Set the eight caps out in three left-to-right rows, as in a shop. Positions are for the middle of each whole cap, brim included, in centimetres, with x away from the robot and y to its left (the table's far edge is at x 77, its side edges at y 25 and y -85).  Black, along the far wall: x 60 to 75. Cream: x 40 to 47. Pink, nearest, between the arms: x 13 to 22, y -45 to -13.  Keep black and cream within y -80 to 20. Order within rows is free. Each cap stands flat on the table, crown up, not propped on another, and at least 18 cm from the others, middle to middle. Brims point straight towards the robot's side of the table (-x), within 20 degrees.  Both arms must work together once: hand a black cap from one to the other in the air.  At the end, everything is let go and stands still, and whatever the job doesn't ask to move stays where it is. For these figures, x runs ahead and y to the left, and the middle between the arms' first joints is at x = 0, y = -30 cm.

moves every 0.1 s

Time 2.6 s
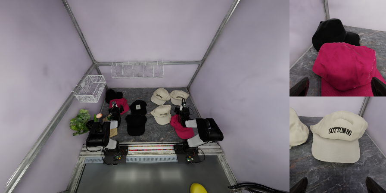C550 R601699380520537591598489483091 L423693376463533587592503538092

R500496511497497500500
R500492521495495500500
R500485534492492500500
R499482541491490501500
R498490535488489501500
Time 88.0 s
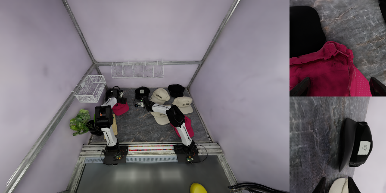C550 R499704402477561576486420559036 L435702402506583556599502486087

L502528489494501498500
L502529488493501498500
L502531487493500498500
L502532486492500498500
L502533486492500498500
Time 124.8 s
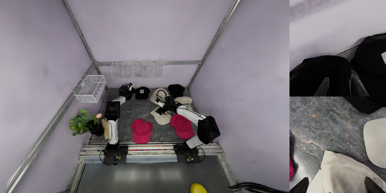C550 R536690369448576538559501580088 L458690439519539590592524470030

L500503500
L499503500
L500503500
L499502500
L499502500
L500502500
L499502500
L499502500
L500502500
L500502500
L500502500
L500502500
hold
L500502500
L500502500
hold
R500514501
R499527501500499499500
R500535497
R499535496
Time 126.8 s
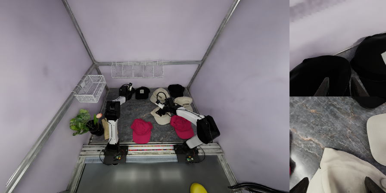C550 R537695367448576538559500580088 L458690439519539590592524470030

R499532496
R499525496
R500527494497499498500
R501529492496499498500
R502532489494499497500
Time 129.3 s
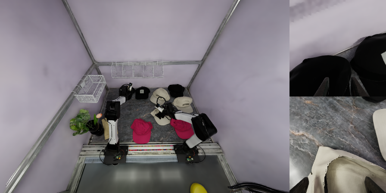C550 R537706367447573543559496580085 L458690439519539590592524470030

R500510486494500498487
R498511483494500498466
R495509482494499499473
R497507485495500499463
R501506489496502499476
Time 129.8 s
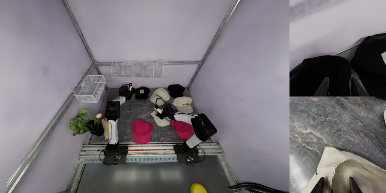C550 R534708363445574539557499582034 L458690439519539590592524470030

R503506492497502498461
R507505497498503497473
R509506499499503495482
R510508500500502494483
R510508500501501494484
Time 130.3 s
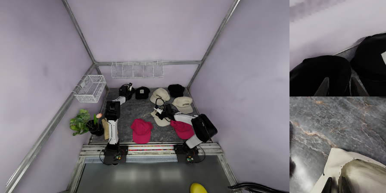C550 R533707361443573537558504581017 L458690439519539590592524470030

R509508500501501494484
R508490504494500499490
R507472508487500504490
R505457510483499508490
R506450515483500509489
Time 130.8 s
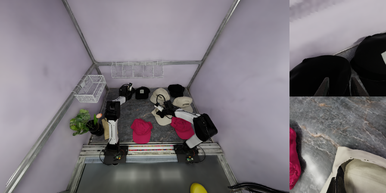C550 R534702362441577525559520578006 L458690439519539590592524470030

R502454515489499509494
R494454512494497512500
R491462509500497511500
R492468510504498509500
R492471515507498508496
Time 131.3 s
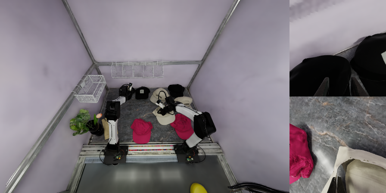C550 R536697360439578512559535573005 L458690439519539590592524470030

R492470519510499507496
R491469521512499508496
R492468523513499508496
R492471521512499507496
R494476517510499505496
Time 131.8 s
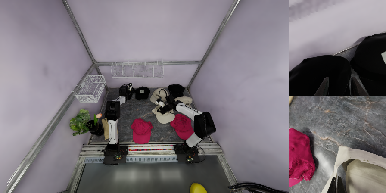C550 R534693364435575515557535574005 L458690439519539590592524470030

R496484509507499503496
R498491503504499502496
R500495501503499501496
R500497500
hold
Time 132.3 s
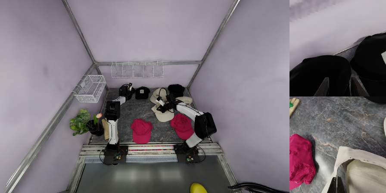C550 R533689366433572518555533577005 L458690439519539590592524470030

R501502499
R501502498
R501502499
R501502499
R501502499
R501503499
R501502499
R501502499
R501502498
R501502498
R501502498
R501502499
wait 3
R488498503500500501496 L493491497
R476495507501499502496 L487481493500499501500
R464492513501499503496 L482471489501498502500
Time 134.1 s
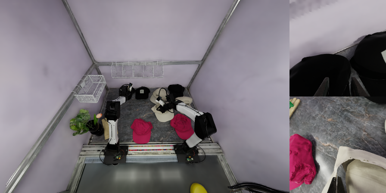C550 R531689365432572517555533577005 L457691438519541589592523470030

R454489519503498504496 L477458486502498502500
R452490522503499505496 L474447485504497502500
R453491522503500505496 L474442485505498502500
R453491522502501505496 L476446484505498503500
R453491522503501505496 L478454482503499503500
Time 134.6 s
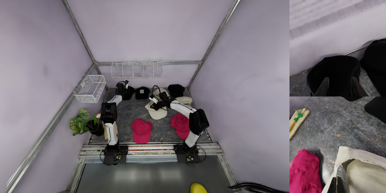C550 R514685370427567516549534580005 L448676435514539591594525475030

R452491522503501505496 L478458481502499503500
R451492521503501505496 L478459480502499503500
R452493521503501505496 L479458480502499503500
R451494519503501505496 L479456479503500502500
R450495518503501505496 L480454479503500502500
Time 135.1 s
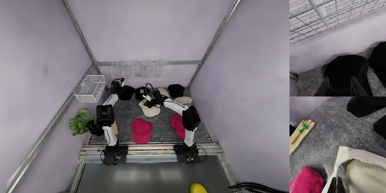C550 R498681375423562516545535582005 L439665430509538592594527480030

R450495518504501506496 L480453479503500502500
R449496517504501506496 L483455481504500503500
R448497516503501506496 L487455484505501503500
R448498516503501506496 L489456485505501502500
R447500513503501506496 L494461489505502502500
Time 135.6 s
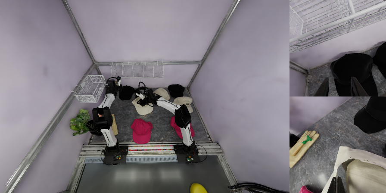C550 R480680379419557515541535585005 L432658426505539592594528483030

R447503510503501506496 L497467491505502502500
R448505509503502506496 L500471492505502502500
R448509506503502507496 L502474493505502502500
R448512504504502507496 L501473493505502501500
R449513503504502507496 L501473493505502501500
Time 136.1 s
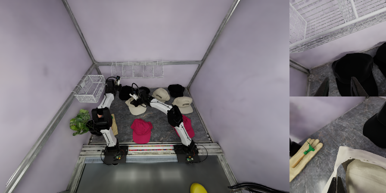C550 R463682379416551515537535586005 L431656425505539592594529482030

R449515501504502507496 L501474494505502501500
R450516500504502507496 L500480497504502501500
R460514500503503507496 L499491499
R468517501503503506496
R474520503503503506496 L500507501
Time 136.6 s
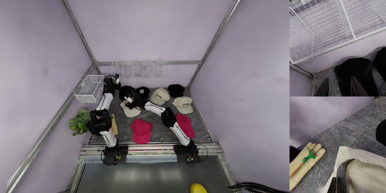C550 R449689377413548515534536587005 L431648423507534594593531482030

R480518506503503505496 L501507501
R484518506503503504496 L501507501
R487514504503503504496 L500506501
R488512503503503504496 L500506501
R489514502502502503496 L500506501
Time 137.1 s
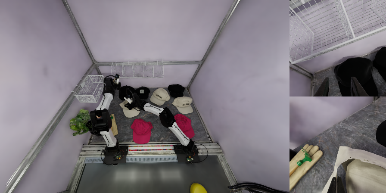C550 R447693378412545517535535587005 L431648423507534594593531482030

R490520500 L500506501
R490525498501502501520 L500506501
R490528497500502501520 L500506501
R488527497507502498514 L500506501
R488527498513503494500 L500505501
